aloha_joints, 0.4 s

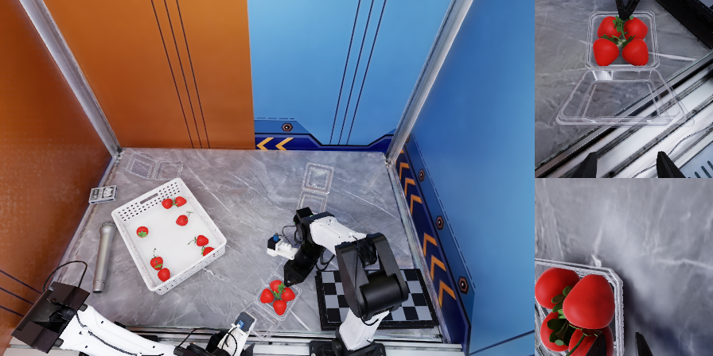R joints 20 97 53 -56 -28 -37, 192 -155 35, -30 38 -88, 74 -48 -46, 22. L joints -107 93 59 -41 -41 -69, 11 -35 98, 57 -37 -73, -54 -84 1, 45. Camera -141 -108 920, 64 3 -77, 3 -100 -1
[-1.863, 1.621, 1.028, -0.723, -0.722, -1.212, 0.48, 0.350, 1.691, 0.925, -0.985, -0.483, -0.648, 0.24]

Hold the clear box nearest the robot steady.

[-1.850, 1.649, 1.013, -0.698, -0.705, -1.199, 0.47, 0.349, 1.717, 0.928, -0.967, -0.492, -0.645, 0.24]
